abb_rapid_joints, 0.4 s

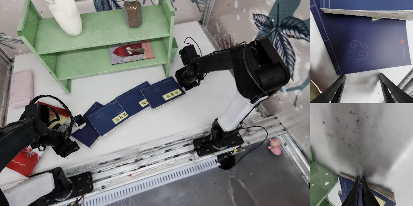R joints 6 92 42 -18 -3 82, 323 -266 13, 36 8 -93, -90 -23 -37, 4. L joints 0 69 26 -39 12 60, 174 272 13, 11 -19 -97, -87 -49 0, 76. Camera -126 7 714, 47 -15 -87, -29 -96 0
T_ROB_R: MoveAbsJ [6.4,92.3,42.3,-17.5,-3.1,82.1], vmax, fine, tool0;
T_ROB_R: g_MoveTo 4.2;
T_ROB_L: MoveAbsJ [-0.2,68.6,25.6,-39.4,11.7,59.9], vmax, fine, tool0;
T_ROB_L: g_MoveTo 75.7;

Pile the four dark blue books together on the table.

T_ROB_R: MoveAbsJ [13.8,91.6,41.6,-18.3,-0.4,90.2], vmax, fine, tool0;
T_ROB_R: g_MoveTo 3.7;
T_ROB_L: MoveAbsJ [-1.9,70.0,27.3,-39.5,11.1,56.7], vmax, fine, tool0;
T_ROB_L: g_MoveTo 75.8;
